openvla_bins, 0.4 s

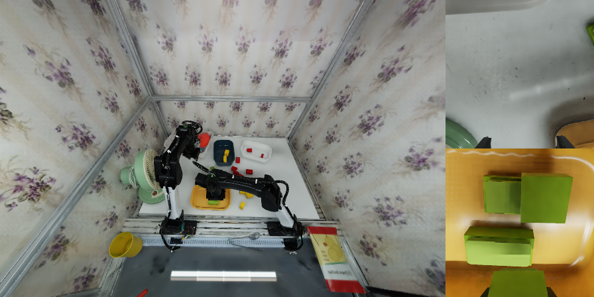R -38 296 772, -1 66 75, 100 -1 1, 31. L -198 69 868, -1 67 75, 96 22 -18, 43. Camera 854, 2 -66 -75

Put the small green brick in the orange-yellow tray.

126 142 143 128 132 129 125 128 128 128 128 128 128 122
